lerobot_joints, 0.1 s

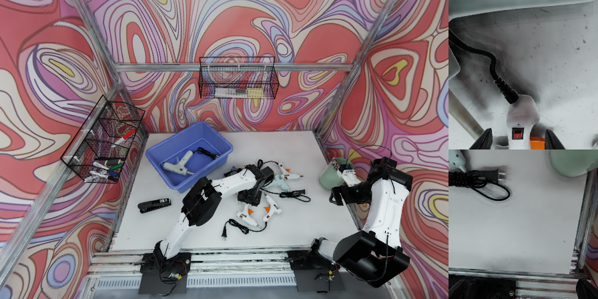R joints -37 70 72 -84 -8 -42, 181 -412 196, 20 2 -98, 8 -100 0, 93. L joints -56 129 106 -68 0 -37, 241 -51 36, -2 3 -100, -32 -95 -2, 47. Camera -120 65 886, 63 -1 -77, -2 -100 0
{"right_j1.pos": -37.2, "right_j2.pos": 70.5, "right_j3.pos": 72.4, "right_j4.pos": -83.6, "right_j5.pos": -7.9, "right_j6.pos": -41.7, "right_grip.pos": 100, "left_j1.pos": -56.0, "left_j2.pos": 129.5, "left_j3.pos": 106.3, "left_j4.pos": -68.4, "left_j5.pos": 0.3, "left_j6.pos": -36.5, "left_grip.pos": 51}

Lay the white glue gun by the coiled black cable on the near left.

{"right_j1.pos": -37.2, "right_j2.pos": 70.5, "right_j3.pos": 72.4, "right_j4.pos": -83.6, "right_j5.pos": -7.9, "right_j6.pos": -41.7, "right_grip.pos": 100, "left_j1.pos": -55.9, "left_j2.pos": 130.3, "left_j3.pos": 102.1, "left_j4.pos": -62.1, "left_j5.pos": 0.3, "left_j6.pos": -35.9, "left_grip.pos": 50}
